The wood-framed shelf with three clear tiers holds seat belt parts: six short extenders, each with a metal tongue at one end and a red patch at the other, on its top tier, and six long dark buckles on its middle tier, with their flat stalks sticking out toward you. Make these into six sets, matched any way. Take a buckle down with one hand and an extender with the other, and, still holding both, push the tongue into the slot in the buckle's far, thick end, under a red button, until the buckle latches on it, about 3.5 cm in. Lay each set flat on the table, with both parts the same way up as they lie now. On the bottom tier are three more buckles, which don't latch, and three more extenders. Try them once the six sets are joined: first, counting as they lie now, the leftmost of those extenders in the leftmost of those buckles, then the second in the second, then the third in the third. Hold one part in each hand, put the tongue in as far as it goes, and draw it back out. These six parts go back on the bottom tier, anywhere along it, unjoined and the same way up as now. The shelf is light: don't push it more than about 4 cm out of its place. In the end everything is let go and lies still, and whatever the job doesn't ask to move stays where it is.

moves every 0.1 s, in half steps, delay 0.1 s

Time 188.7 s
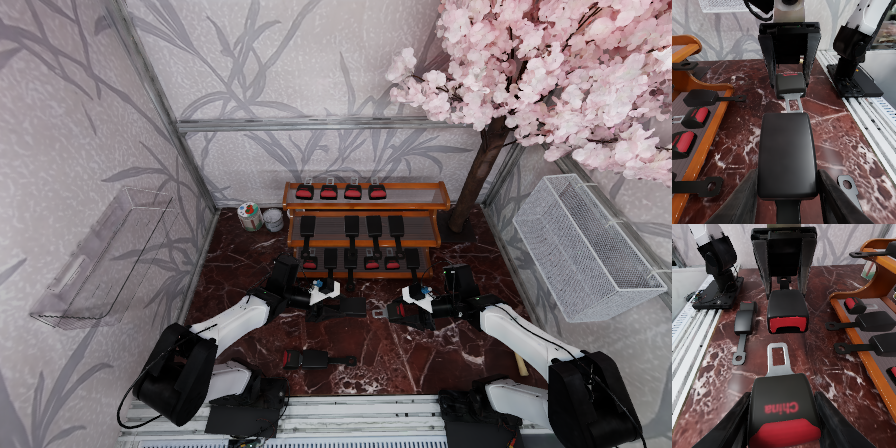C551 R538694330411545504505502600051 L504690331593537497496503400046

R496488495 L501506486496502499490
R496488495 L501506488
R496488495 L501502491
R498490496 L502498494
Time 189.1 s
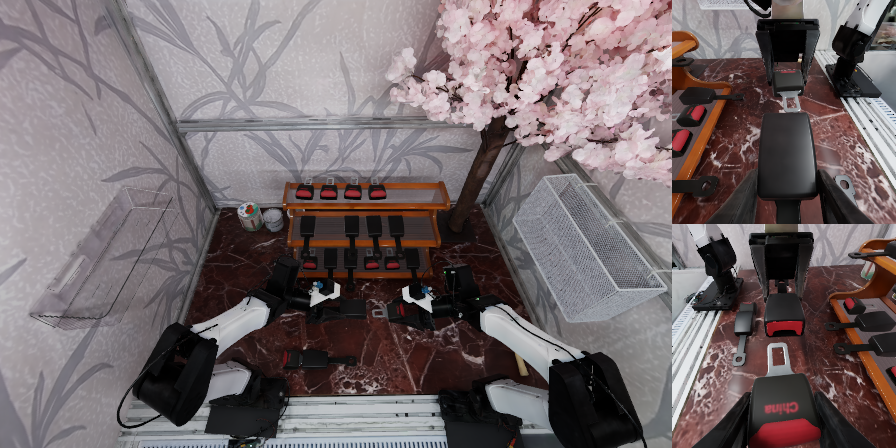C551 R537693330410544504506502600051 L504691330593537496496501400046

R498494496 L501498496
R498496499 L500496497
R498496499
L500496497
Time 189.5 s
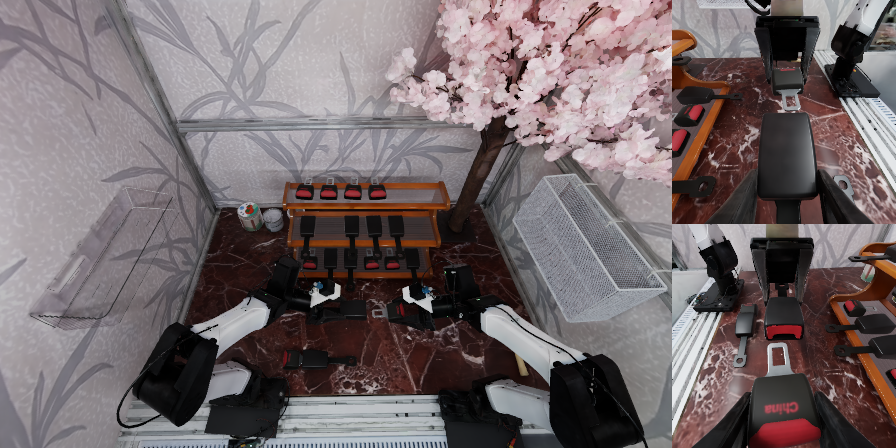C551 R537693330410544504505502600051 L504691330593537496495500400046

hold
hold
hold
hold
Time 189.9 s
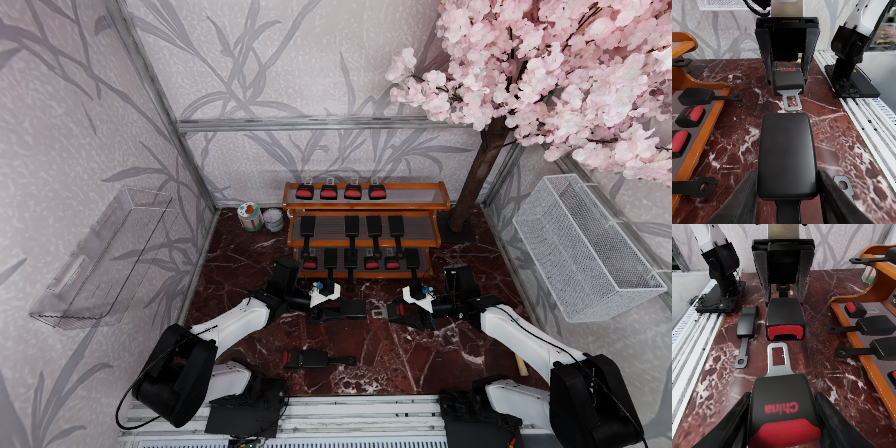C551 R537692330410543504505502600051 L504691330593537496495501400046

hold
R501500513504508501490
R500498524508516503490
R501506516506516502490
R504514505503514500490
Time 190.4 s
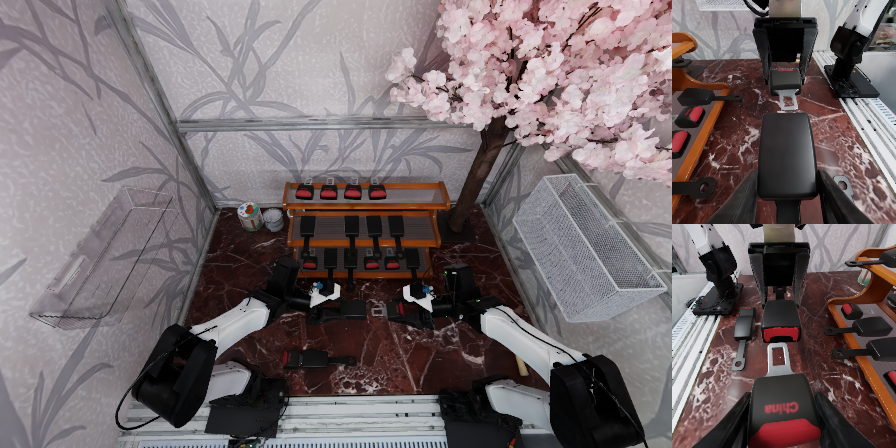C551 R537692331409541506507501600051 L504690329593536496495501400046

R502512504502512497490
R503510507502510497490
R503508510504508495490
R503508510504506495490
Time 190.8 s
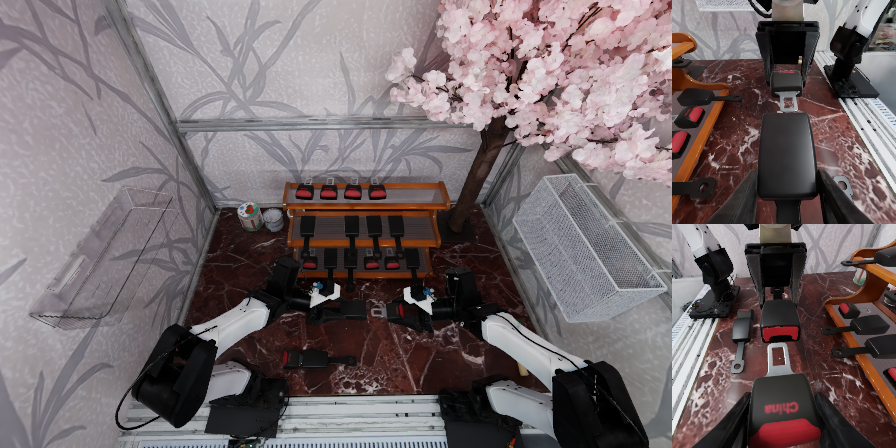C551 R537693330409540508510502599051 L504690329593536496495501400046

R504508508504506495490
R504508508504506495490
R504508505502506497490
R502506504
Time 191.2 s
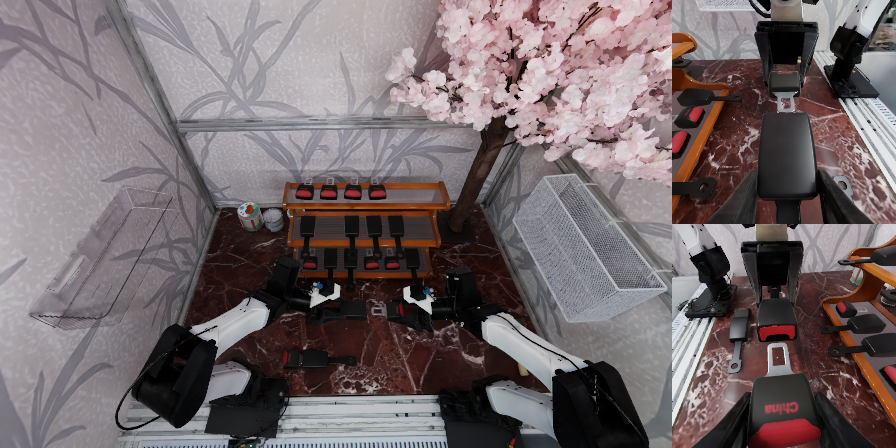C551 R537693331409541510512501599051 L504690329593536496495501400046

hold
hold
hold
hold
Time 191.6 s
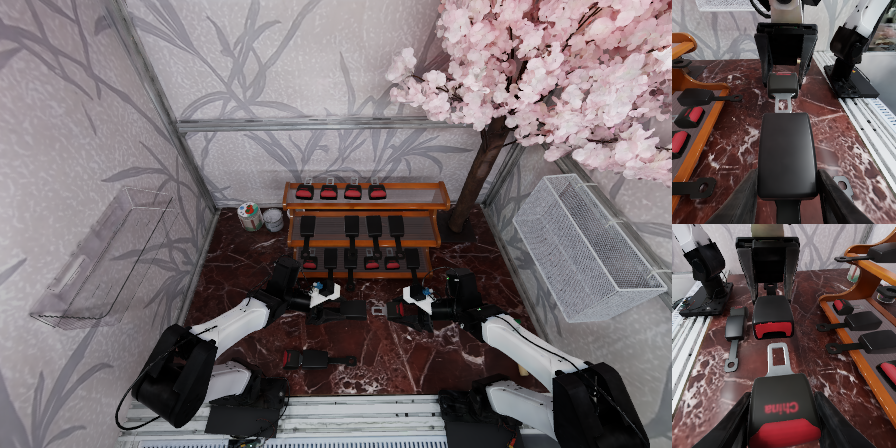C551 R537694331410542512513500599051 L504690329593536496495501400046

hold
R496502499500500497490
R489504502499502494490
R486502502
R484498505
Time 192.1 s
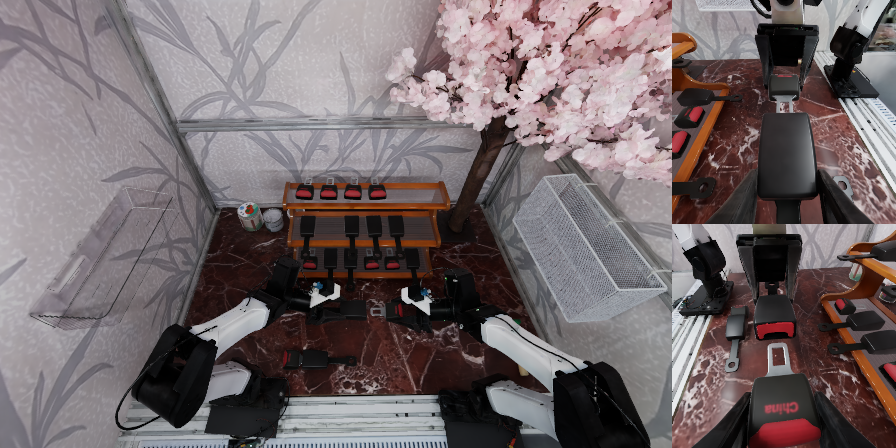C551 R536694331410543511513500599051 L504690329593536496495501400046

R487496508
R487496508
R490498507502504497490
R491502506501504496490
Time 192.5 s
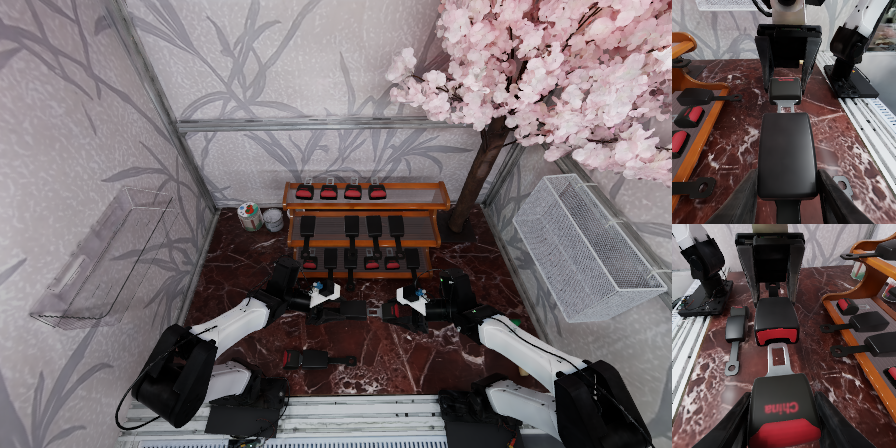C551 R534694331411544511513500599051 L504690329593536496495501400046

R493504507501506496490
R493504507501506496490
R490498507 L502496504
R485494507501504498490 L502496504
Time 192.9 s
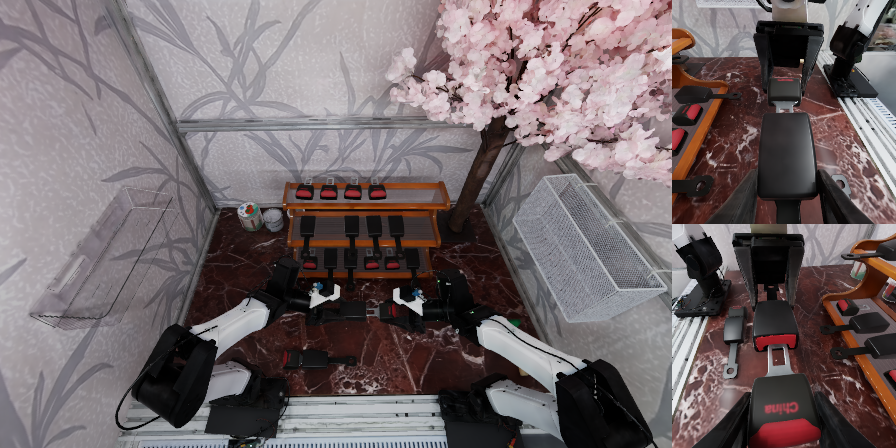C551 R532694331412545512514500599051 L504691329593537495495500400046

R481492506502502504490 L505496504
R480490508503498507490 L506496505
R483494507501498508490 L510496503
R485500504498496506490 L513498502
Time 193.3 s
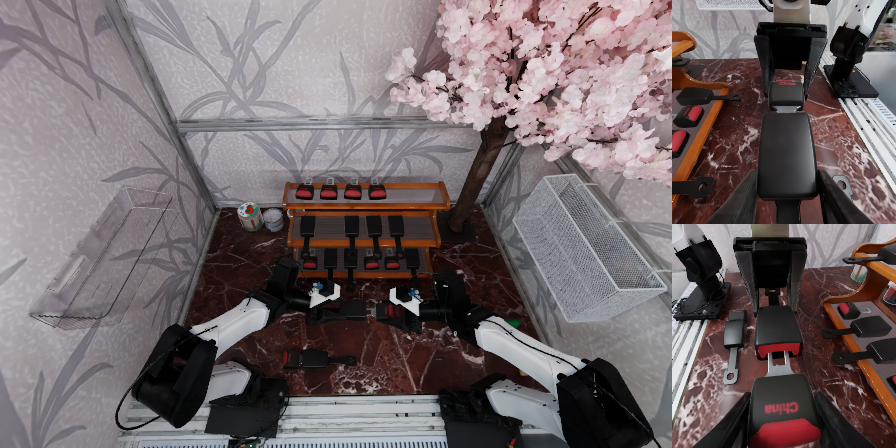C551 R529694331411544513514500599051 L504691329593536496495501400046

R483494500500494507490 L517496500501502498490
R480488498501492508490 L520492500502504497490
R480482498506490509490 L520490500504506495490
R476476495507488510490 L521486498505506494490
